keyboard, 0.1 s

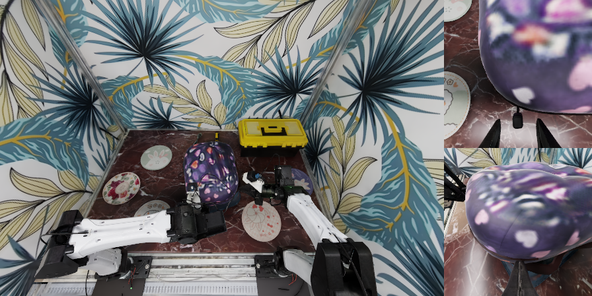R 92 655 295, -87 43 24, 28 3 96, 0. L -90 644 215, -6 78 63, 100 1 8, 37. Camera 799, 1 78 62, 100 -1 0

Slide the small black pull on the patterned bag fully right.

R> a1 L> x6
